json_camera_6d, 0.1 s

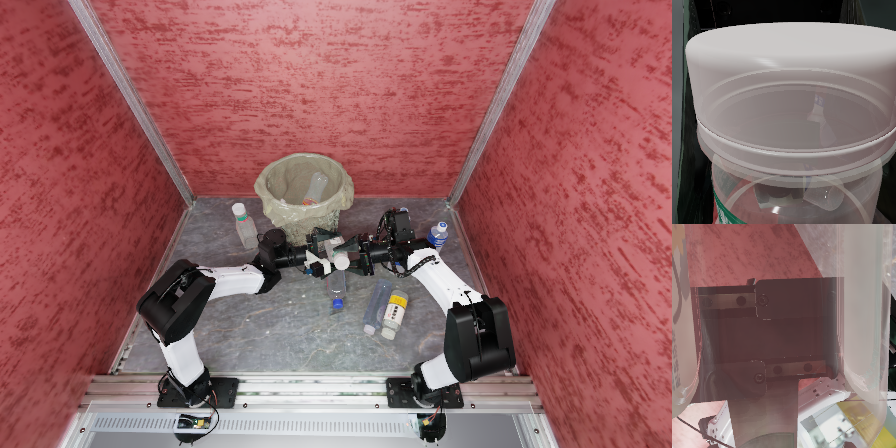R 10 92 764, -97 17 20, 22 92 31, 46. L 7 76 806, 98 -13 14, 7 94 33, 89. Camera 885, 1 -64 -77
{"right": {"position": [0.010, 0.092, 0.764], "rotation": [0.129, -0.344, 0.930, 0.223, 0.924, 0.311], "gripper": 0.046}, "left": {"position": [0.007, 0.076, 0.806], "rotation": [0.179, 0.312, -0.933, 0.075, 0.941, 0.329], "gripper": 0.089}}

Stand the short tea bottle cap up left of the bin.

{"right": {"position": [0.010, 0.092, 0.764], "rotation": [0.129, -0.344, 0.930, 0.223, 0.924, 0.311], "gripper": 0.024}, "left": {"position": [0.009, 0.077, 0.812], "rotation": [0.191, 0.288, -0.939, 0.084, 0.948, 0.308], "gripper": 0.089}}
